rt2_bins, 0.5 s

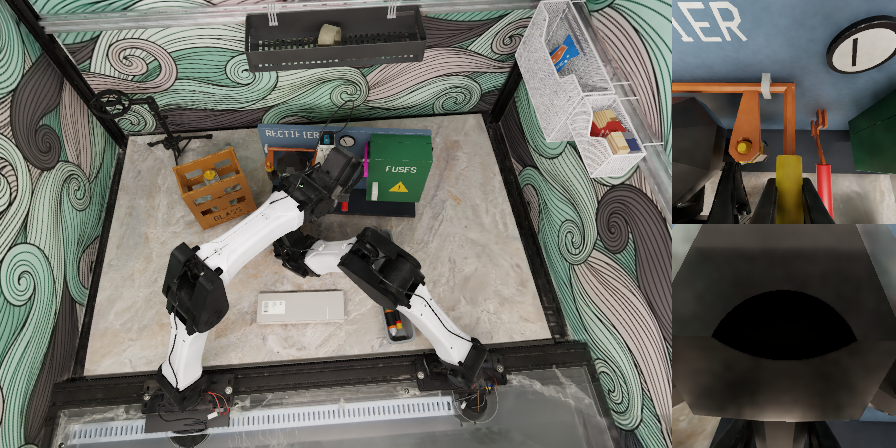R 464 46 111, 99 -13 -10, -13 -99 1, 34. L 429 -36 193, 72 -7 -69, -11 -99 -2, 16. Camera -103 -26 992, 46 -2 -89, -7 -100 -1

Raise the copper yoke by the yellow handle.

0 128 128 128 128 128 128 188 138 126 145 128 116 126 220
